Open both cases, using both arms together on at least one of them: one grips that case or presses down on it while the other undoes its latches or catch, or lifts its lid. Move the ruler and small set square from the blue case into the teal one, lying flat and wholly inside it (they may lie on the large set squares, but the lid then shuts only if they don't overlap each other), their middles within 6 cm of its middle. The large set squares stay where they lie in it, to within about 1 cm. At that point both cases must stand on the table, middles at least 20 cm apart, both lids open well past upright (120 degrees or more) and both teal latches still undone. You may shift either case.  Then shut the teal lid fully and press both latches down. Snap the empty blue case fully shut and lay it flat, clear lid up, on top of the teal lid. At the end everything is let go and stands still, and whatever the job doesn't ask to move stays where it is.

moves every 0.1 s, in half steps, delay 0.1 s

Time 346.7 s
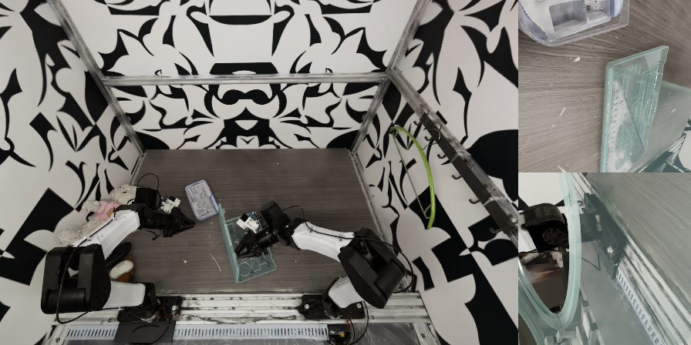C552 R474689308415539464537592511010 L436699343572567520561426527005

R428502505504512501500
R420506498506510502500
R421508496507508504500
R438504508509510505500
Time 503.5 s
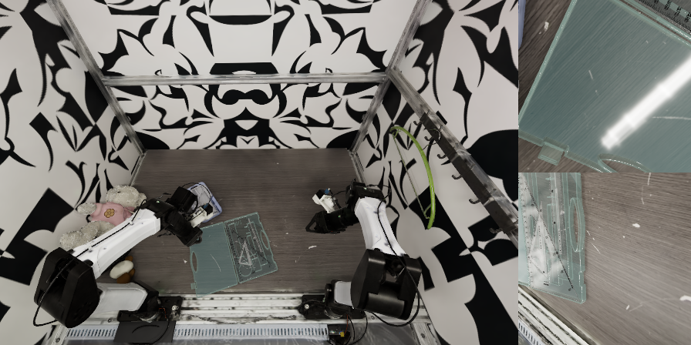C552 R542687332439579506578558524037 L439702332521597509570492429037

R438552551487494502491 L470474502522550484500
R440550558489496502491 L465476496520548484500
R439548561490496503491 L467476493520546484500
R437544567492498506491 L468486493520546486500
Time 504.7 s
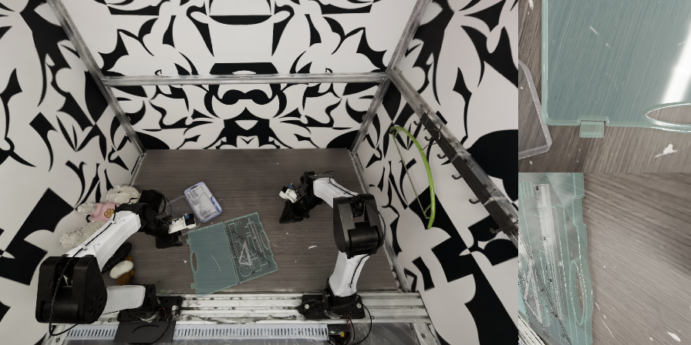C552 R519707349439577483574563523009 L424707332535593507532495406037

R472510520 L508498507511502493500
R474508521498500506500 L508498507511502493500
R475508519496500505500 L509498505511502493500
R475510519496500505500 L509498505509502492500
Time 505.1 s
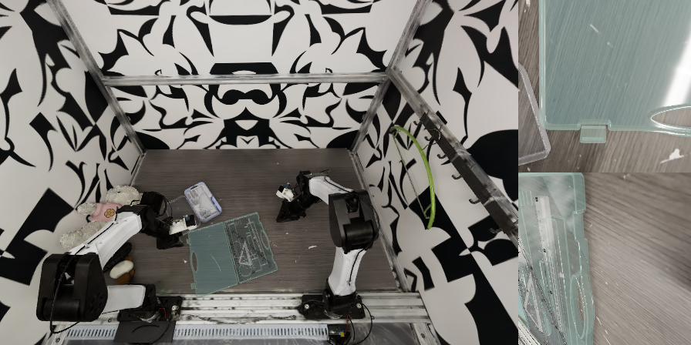C552 R517709351438577482573564523009 L424709332535593508532496405037

R475510517496498505500 L509498505509502492500
R478506514 L509494505509502492500
R482504511 L507490504509502492500
R485502507 L507486504509502492500
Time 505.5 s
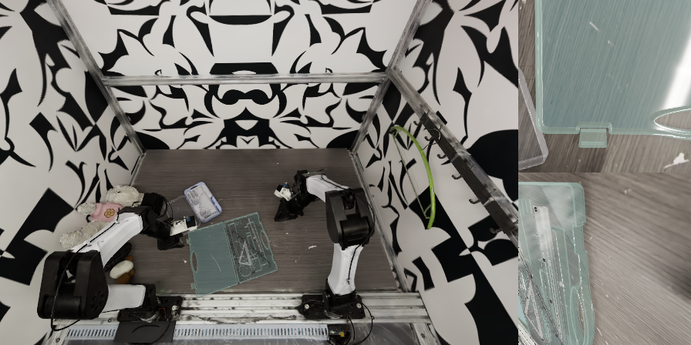C552 R515710353438576481573565523009 L424711332535593508531496405037

R485502506 L508486503509502492500
R487502506 L509486503509502492500
R487502506 L509486503509500492500
R487502506 L509486503509500492500
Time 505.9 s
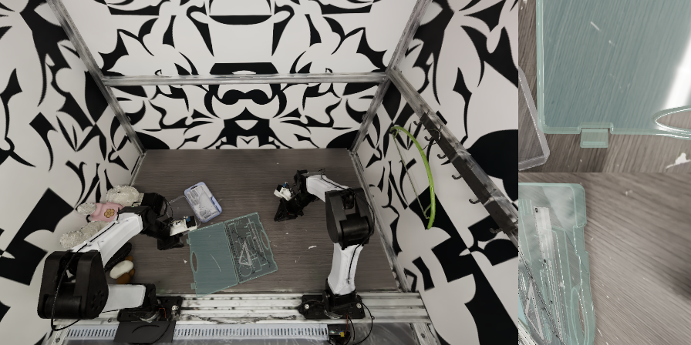C552 R515710353438576480572565523009 L424711332535593508531496405037

R487502506 L508486501507500492500
R487502506 L510484501507500492500
R490502505 L510484501507500492500
R492500504 L508484501506500494500
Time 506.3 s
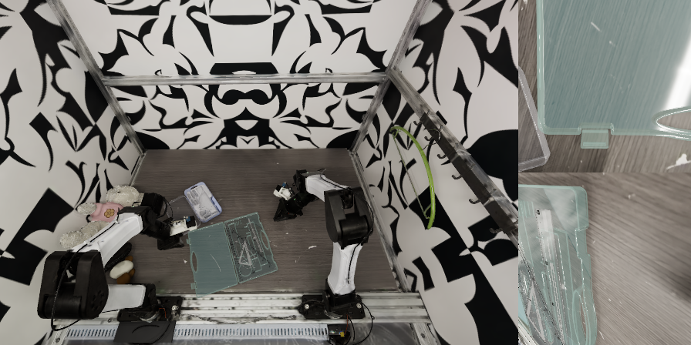C552 R514710353437575480572566523009 L424711332536593508531496405037

R495500502 L508484501508500494500
R497498503 L508484501508500494500
L508484501506500494500
L508484501506500494500
L508484501506500494500
L508484501508500494500
L508484501508500494500
L508486501506500494500
L508486503506500494500
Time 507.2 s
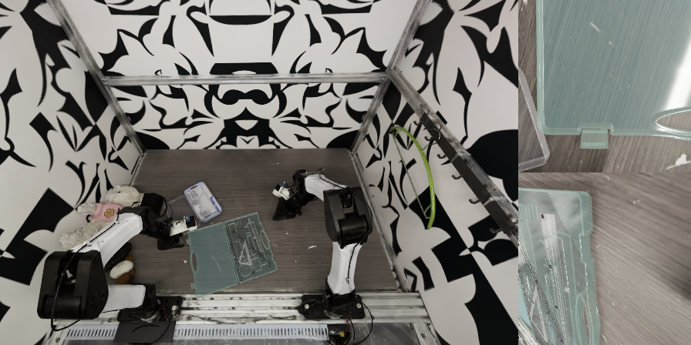C552 R513710354437575480571566523009 L424711332536593508531496405037

L508486503506500494500
L508486503506500494500
L506486502508500494500
L506486502508500494500
L506486502508500496500
L506486502508500496500
L506486502508500496500
L506500506508500494500
L506510508508502494500
L506518508506502496500
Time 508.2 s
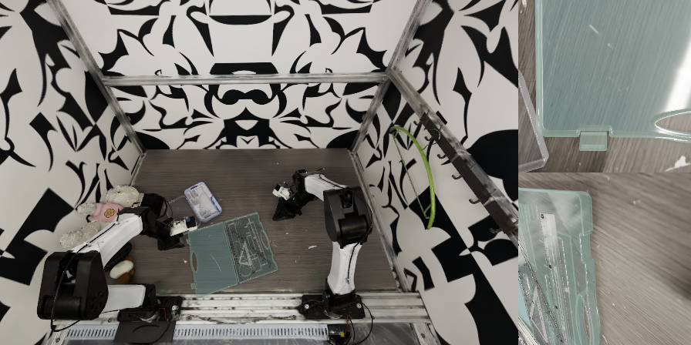C552 R513710354437575480571566523009 L424712332537593509531497405037

L505512510506502496500
L503512510505500498500
L503512510506502496500
L503514510
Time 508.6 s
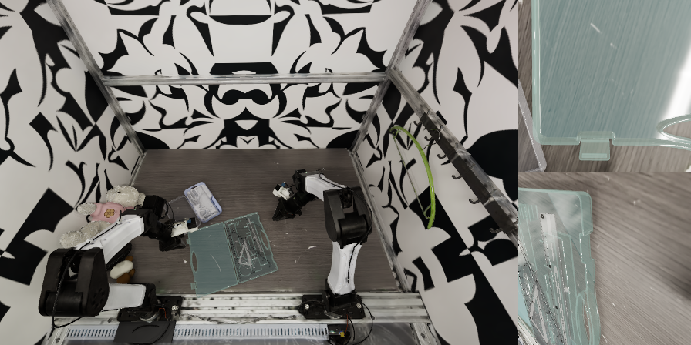C552 R513710354437575480571566523009 L424714333537592509531497405037

L503516510
L503516510
L503512510
L504506508
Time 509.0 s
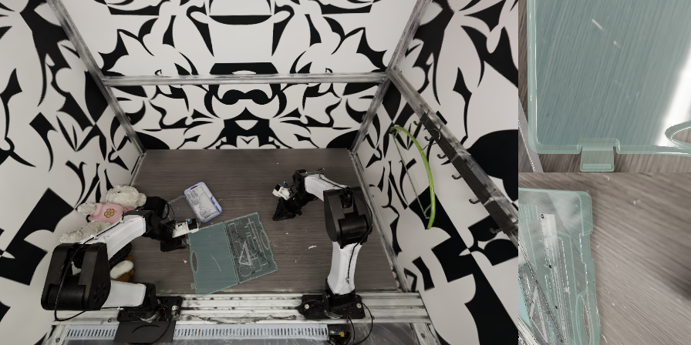C552 R513710354437575480571566523009 L424717333537592509531497405037

L504500508
L502498505
L503498503
hold
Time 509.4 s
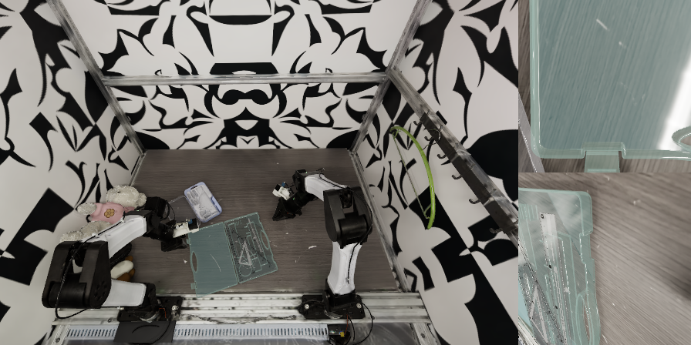C552 R513710354437575480571566523009 L424718334537592510531498405037

hold
L504506501
L504512499
L504516499
L504516501
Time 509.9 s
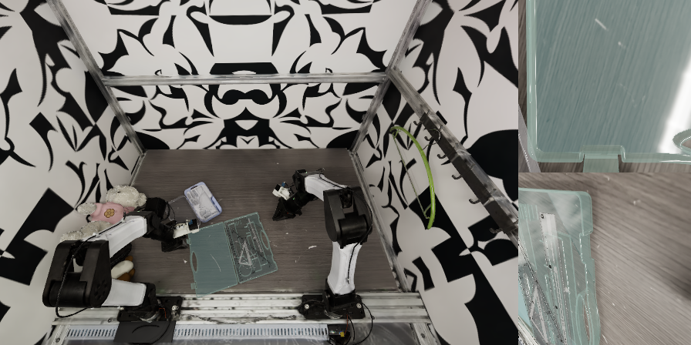C552 R513710354437575480571566523009 L425719334538592510530498405037

L504514506
L504510506
L502506505
L502502505
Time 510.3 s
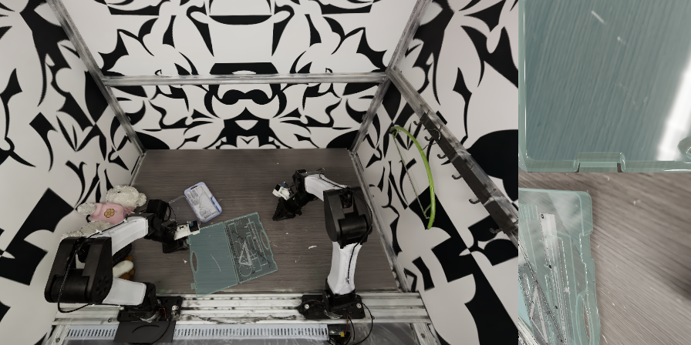C552 R513710354437575480571566523009 L425722334538592510530498405037

L503500503
hold
hold
hold
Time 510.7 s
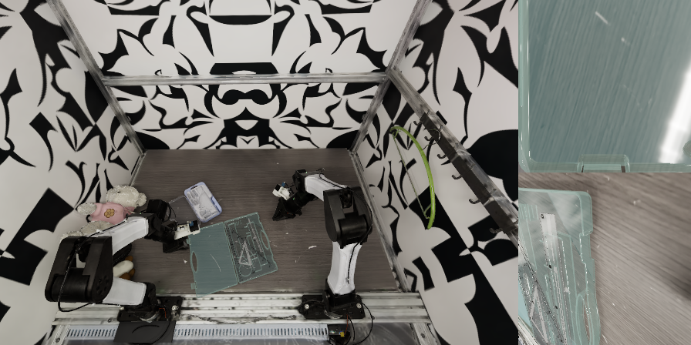C552 R513710354437575480571566523009 L425722334538592510530498405037

L502498501501500498495
L502498501501500498495
L500498500501500498494
L500498500501500498494
L500498500502500501494
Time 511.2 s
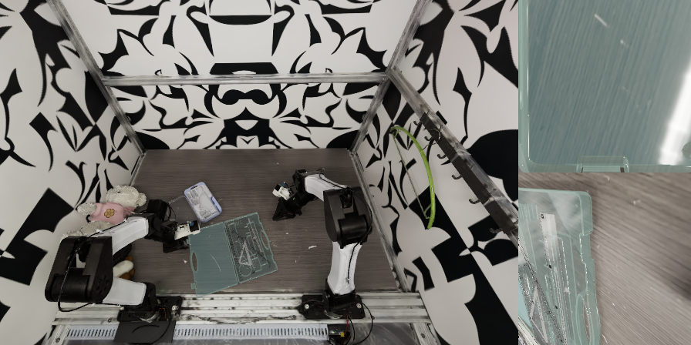C552 R513710354437575480571566523009 L425722334539592510530498405029

L500500500502500501494
L500500500502500501494
L499498502502500501494
L500498500500500500494
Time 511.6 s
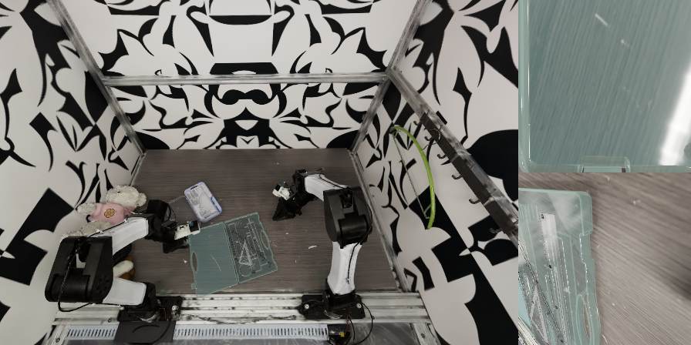C552 R513710354437575480571566523009 L425722334539592511530499405023

L501498498500500500494
L501498498500500500494
L501498498500500500495
L501498498500500500495
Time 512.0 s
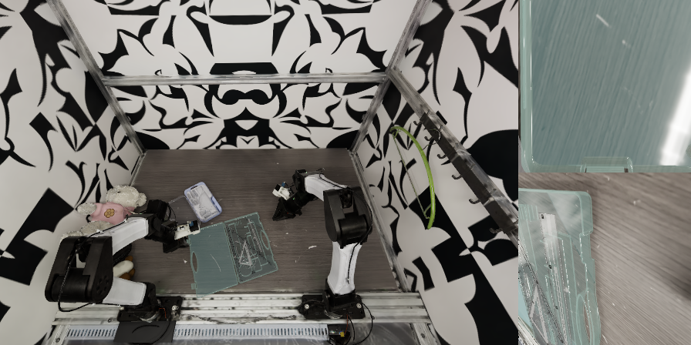C552 R513710354437575480571566523009 L425722334539592511530499405020

L501498498500500500507
hold
hold
hold
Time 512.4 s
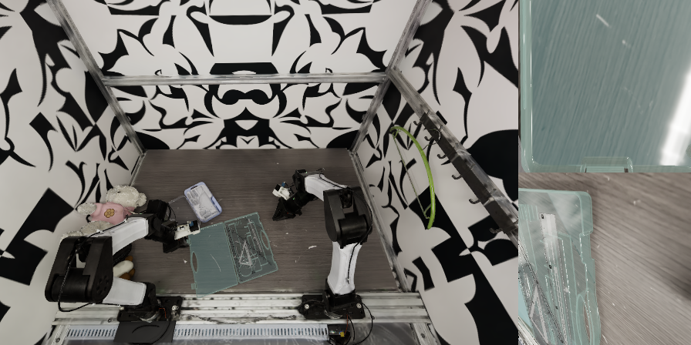C552 R513710354437575480571566523009 L425722334539592511530499405020

R487522487496502499500 L502476505504502501500
R477544473494502498500 L504454514509504505500
R466558469492502497500 L506434515509504505500
R462564470492504497500 L506422515508502507500
R469550485496506499500 L511414510503502510500
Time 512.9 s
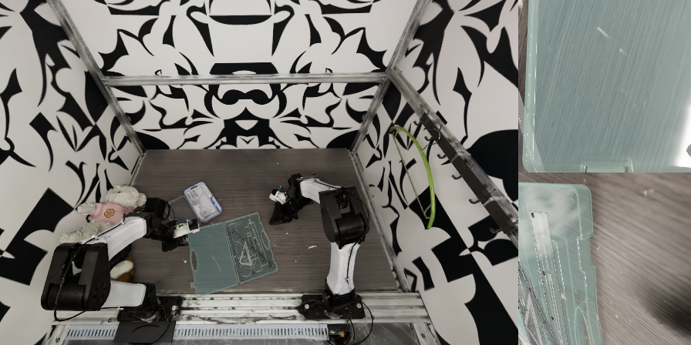C552 R509715350438575478572566522009 L426716335539591513529501404020

R477538494 L513410506501500511500
R488524498 L509430505499498510500
R494516498 L513432505499496510500
R498514493 L520430505496496511500
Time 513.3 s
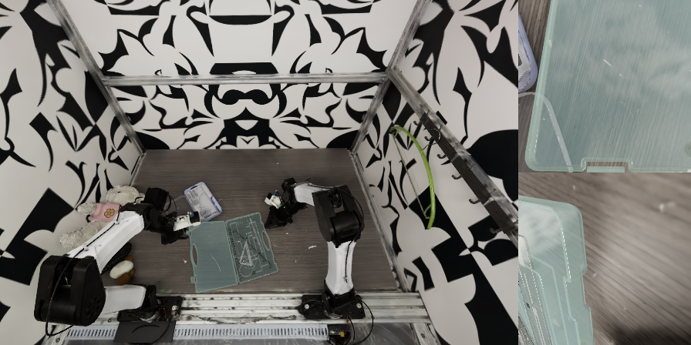C552 R505720350437575479572566521009 L429704336537592513528503404020

R499512489 L523428508499496510500
R500512487 L535430514496496511500
R503512486 L542440512490494516500
R503512486 L533458514491494514500
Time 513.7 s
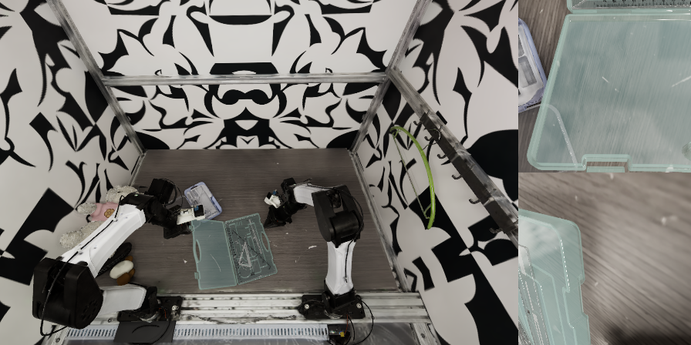C552 R504720351437575480572566521009 L436693337534594511527502404020

R505512487 L537460515491494514500
R505512485 L540460514493492514500
R505512485 L540460518496494511500
R505510485 L550462519499492510500
